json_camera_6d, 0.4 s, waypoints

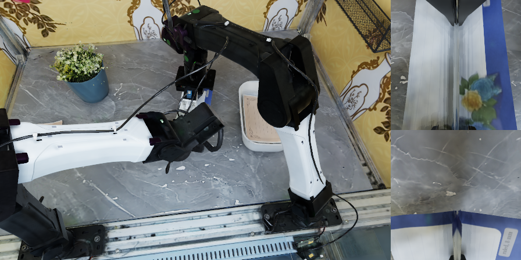R 1 -96 736, 0 53 85, 99 13 -8, 2. L -19 -1 674, 9 -19 98, 99 16 -6, 23. Camera 702, 0 -52 -86
{"right": {"position": [0.001, -0.096, 0.736], "rotation": [0.159, -0.838, 0.522, 0.987, 0.134, -0.085], "gripper": 0.002}, "left": {"position": [-0.019, -0.001, 0.674], "rotation": [0.142, -0.970, -0.198, 0.986, 0.155, -0.056], "gripper": 0.023}}

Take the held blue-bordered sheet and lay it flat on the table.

{"right": {"position": [0.001, -0.095, 0.736], "rotation": [0.157, -0.838, 0.523, 0.988, 0.132, -0.084], "gripper": 0.000}, "left": {"position": [-0.020, -0.002, 0.677], "rotation": [0.141, -0.970, -0.199, 0.986, 0.156, -0.061], "gripper": 0.000}}
